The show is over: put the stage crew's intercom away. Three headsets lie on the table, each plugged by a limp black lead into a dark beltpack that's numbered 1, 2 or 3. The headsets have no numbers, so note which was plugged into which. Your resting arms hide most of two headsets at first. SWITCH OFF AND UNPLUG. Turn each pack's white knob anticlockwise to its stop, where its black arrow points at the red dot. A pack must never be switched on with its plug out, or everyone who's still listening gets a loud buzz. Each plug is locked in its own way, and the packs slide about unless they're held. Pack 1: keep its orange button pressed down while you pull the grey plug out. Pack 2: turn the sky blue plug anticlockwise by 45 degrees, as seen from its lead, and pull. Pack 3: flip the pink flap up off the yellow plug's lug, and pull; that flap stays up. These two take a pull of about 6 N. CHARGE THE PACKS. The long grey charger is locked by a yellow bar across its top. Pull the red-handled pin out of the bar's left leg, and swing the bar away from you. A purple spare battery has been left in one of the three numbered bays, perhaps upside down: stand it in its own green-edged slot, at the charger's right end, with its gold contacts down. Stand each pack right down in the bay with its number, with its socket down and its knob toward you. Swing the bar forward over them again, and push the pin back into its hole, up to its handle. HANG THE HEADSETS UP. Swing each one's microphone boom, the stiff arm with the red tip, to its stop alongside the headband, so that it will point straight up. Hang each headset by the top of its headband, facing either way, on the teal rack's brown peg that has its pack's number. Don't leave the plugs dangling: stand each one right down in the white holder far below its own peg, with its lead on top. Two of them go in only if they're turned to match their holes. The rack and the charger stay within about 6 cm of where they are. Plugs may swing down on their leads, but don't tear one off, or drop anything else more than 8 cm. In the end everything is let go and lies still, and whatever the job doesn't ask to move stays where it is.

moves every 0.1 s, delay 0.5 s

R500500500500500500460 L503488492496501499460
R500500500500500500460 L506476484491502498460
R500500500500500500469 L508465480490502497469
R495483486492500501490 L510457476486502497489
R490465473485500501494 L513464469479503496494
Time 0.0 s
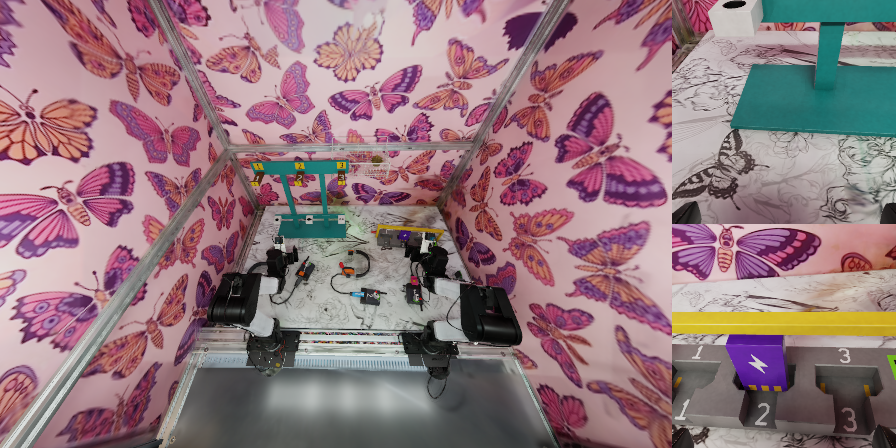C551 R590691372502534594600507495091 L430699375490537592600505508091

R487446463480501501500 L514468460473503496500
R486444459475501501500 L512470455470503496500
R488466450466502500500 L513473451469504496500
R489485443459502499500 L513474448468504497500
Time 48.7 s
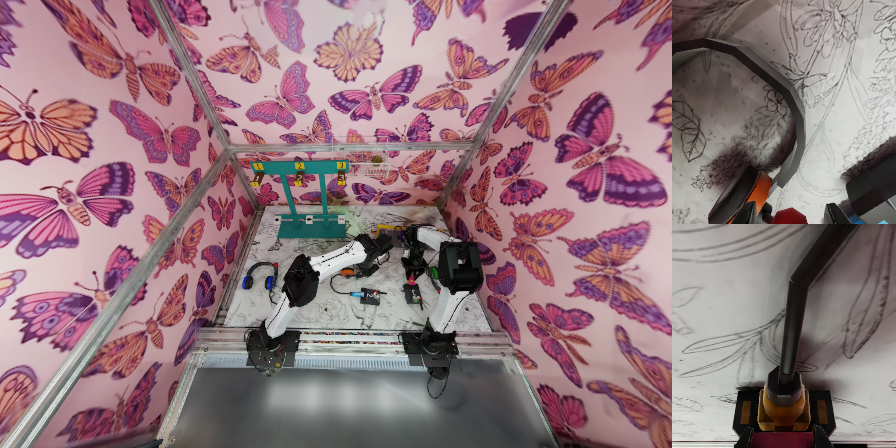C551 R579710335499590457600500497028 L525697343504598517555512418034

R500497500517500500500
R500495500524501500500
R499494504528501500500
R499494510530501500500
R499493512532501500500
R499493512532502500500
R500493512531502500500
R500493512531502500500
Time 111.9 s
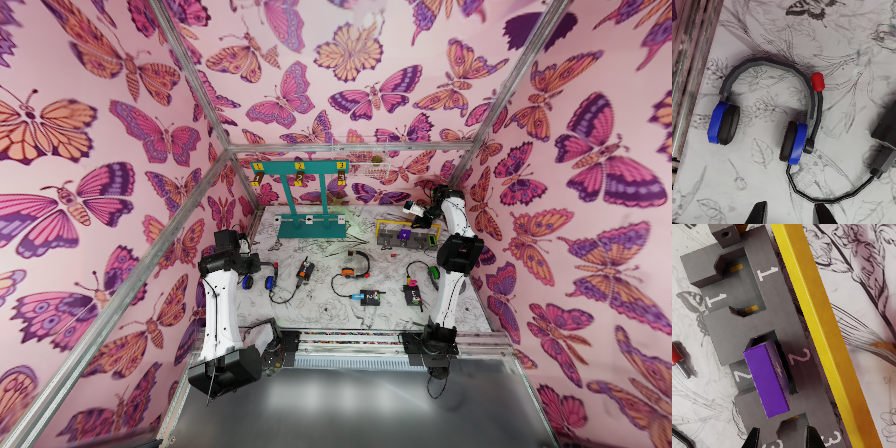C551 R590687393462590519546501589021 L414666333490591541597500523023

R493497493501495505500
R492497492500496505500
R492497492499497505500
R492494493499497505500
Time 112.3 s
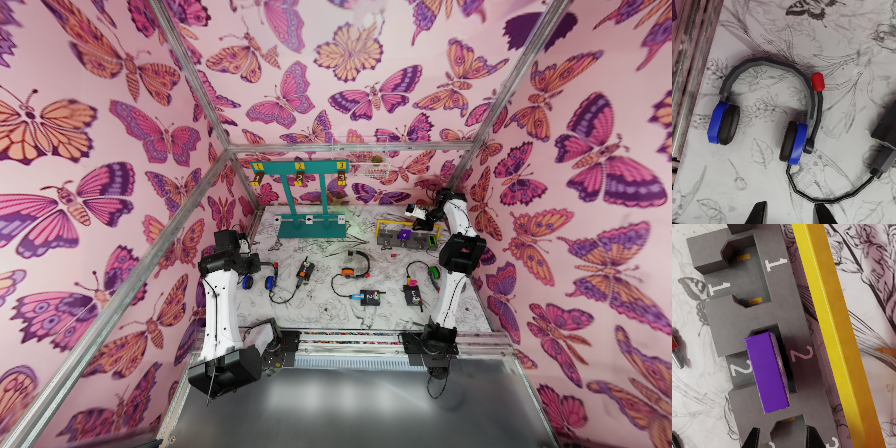C551 R592689393458589520539498592021 L414666333490591541597500523023

R494494493499498504500
R496494494499499503500
R498495495
R499496496
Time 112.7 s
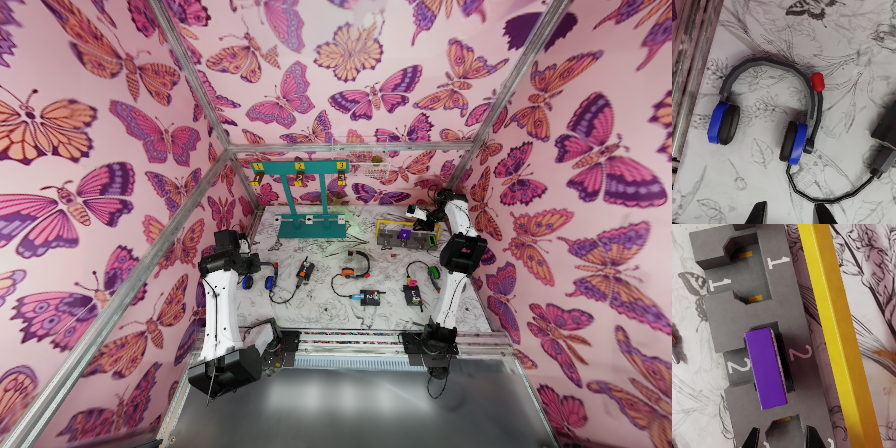C551 R592690393457588519536497593021 L414666333490591541597500523023

R500497497
R501498499
hold
hold
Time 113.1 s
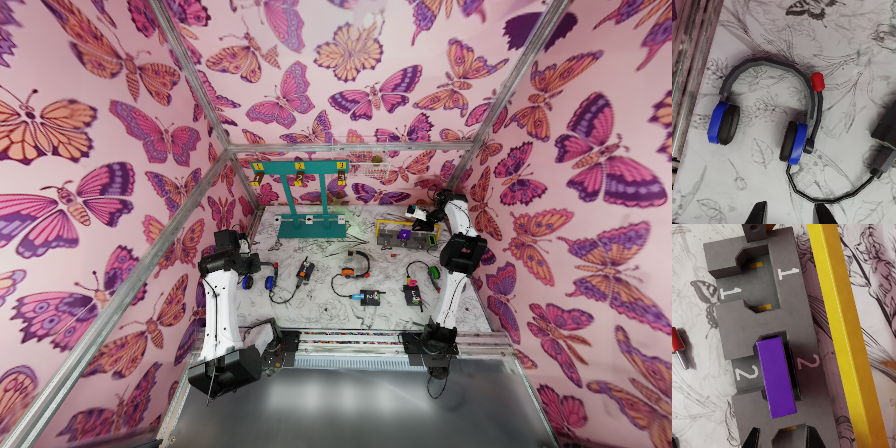C551 R590689392453586518534499594021 L414666333490591541597500523023

hold
hold
hold
R494512503500500500522
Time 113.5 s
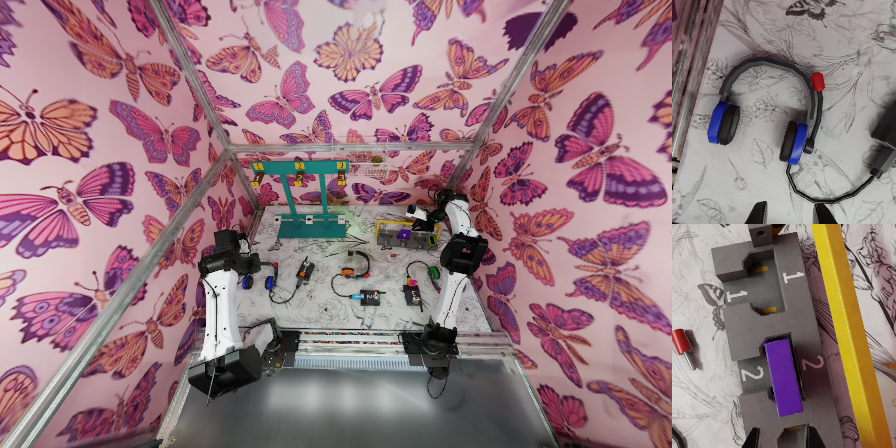C551 R590688391453586518534499594021 L414666333490591541597500523023

R488520504500501501522
R485526505500501501513
R484522508
R486512511504501501500
R488508511504501501500
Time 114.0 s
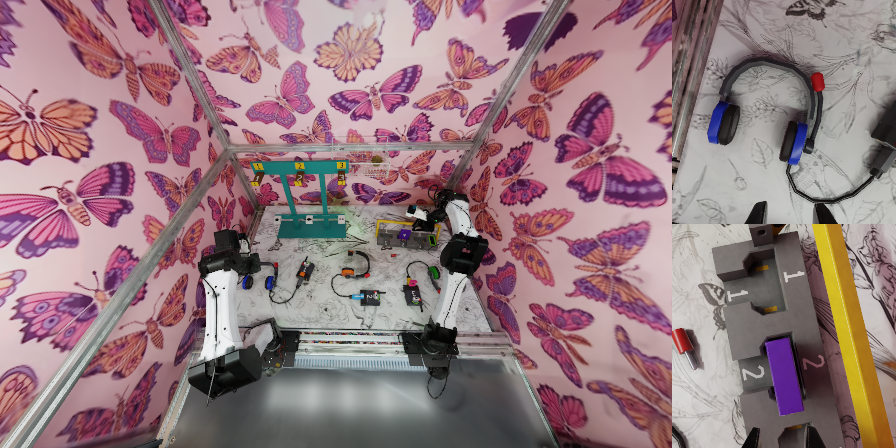C551 R590688391453586518535499594030 L414666333490591541597500523023

R490506509504501501500
R490506508503501500500
R490506506
R490505506
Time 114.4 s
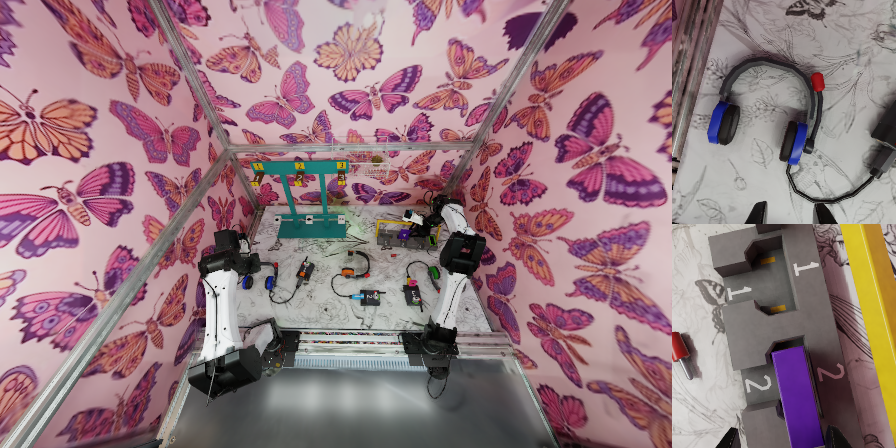C551 R587697390452586515535503594043 L414666333490591541597500523023

R491507505
R491507505
R492505504
R493502504
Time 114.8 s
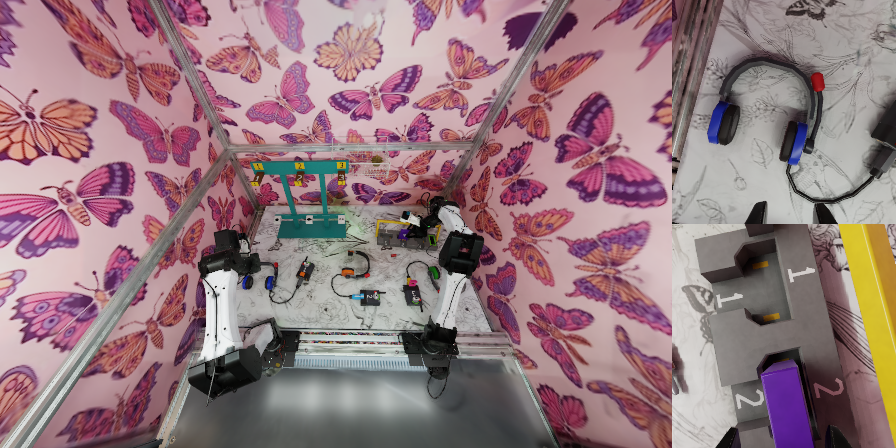C551 R585699392452586517535501594043 L414666333490591541597500523023

R495501503
R495500503
R495500502
R495501502
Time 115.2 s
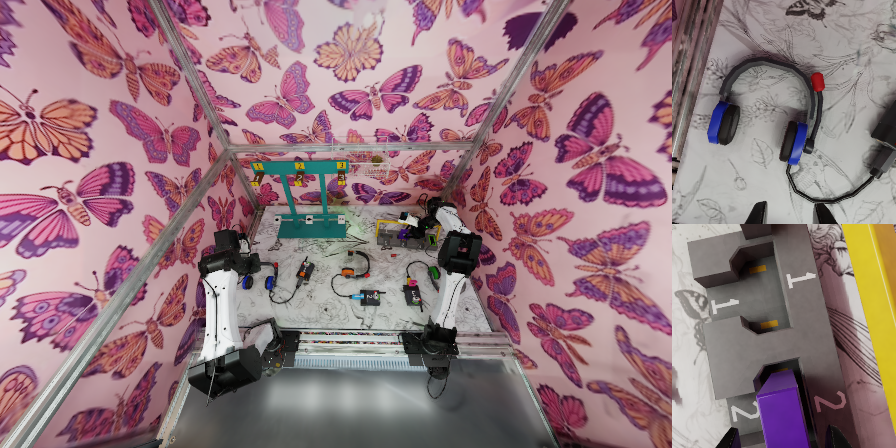C551 R584701393452586518535500594043 L414666333490591541597500523023

R496501501
R498500501
R500498501
hold
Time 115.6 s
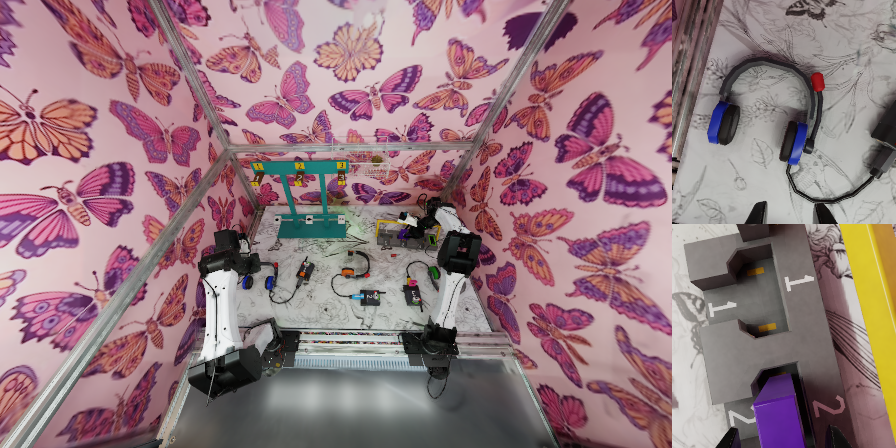C551 R584702393452586518535500594043 L414666333490591541597500523023

hold
hold
hold
hold
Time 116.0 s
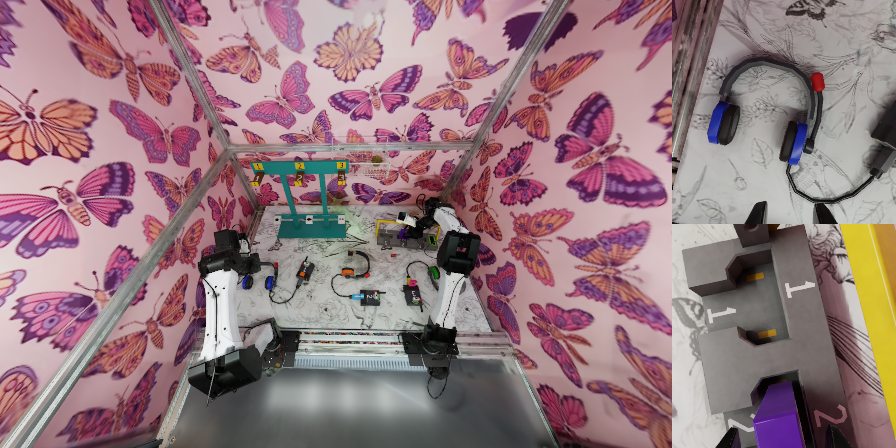C551 R583702393452586519536500593043 L414666333490591541597500523023

R500500500500500500463
R500500500500500500463
R500500500500500500481
R500500500500500500490
R500500500500500500490
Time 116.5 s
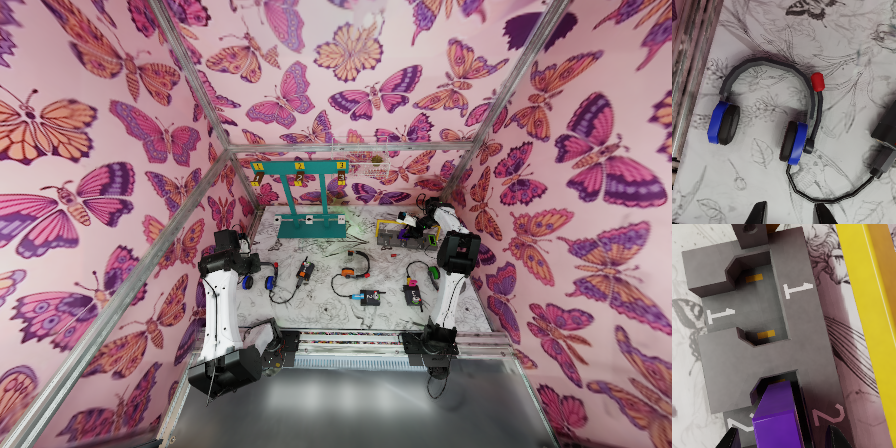C551 R583702393452586519536499593043 L414666333490591541597500523023

R500500500500500500490
R507479499499505498490
R513458498498510496490
R520448498497517494490
